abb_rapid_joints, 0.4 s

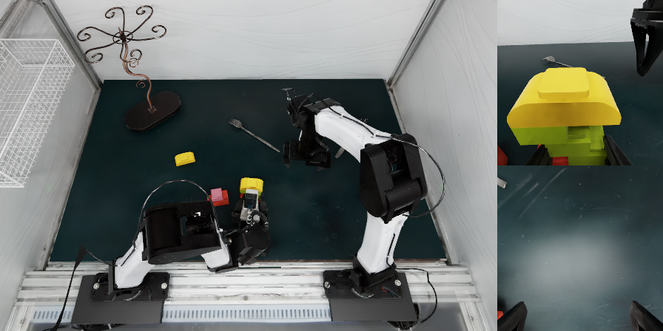R joints 21 110 83 -63 0 29, 331 -178 80, 0 -1 -100, -13 -99 1, 87. L joints -76 125 39 66 -67 -20, 241 -23 56, 98 -13 -14, -13 -99 0, 46. Camera -115 -15 861, 50 1 -87, -1 -100 -1
T_ROB_R: MoveAbsJ [21.2,110.2,82.8,-63.3,0.3,28.5], vmax, fine, tool0;
T_ROB_R: g_MoveTo 87.5;
T_ROB_L: MoveAbsJ [-76.0,125.3,38.8,65.5,-67.1,-19.6], vmax, fine, tool0;
T_ROB_L: g_MoveTo 46.2;

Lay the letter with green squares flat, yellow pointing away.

T_ROB_R: MoveAbsJ [21.2,110.6,83.0,-63.6,0.2,28.6], vmax, fine, tool0;
T_ROB_R: g_MoveTo 88.8;
T_ROB_L: MoveAbsJ [-74.7,96.2,43.3,23.4,-64.1,-29.5], vmax, fine, tool0;
T_ROB_L: g_MoveTo 41.4;
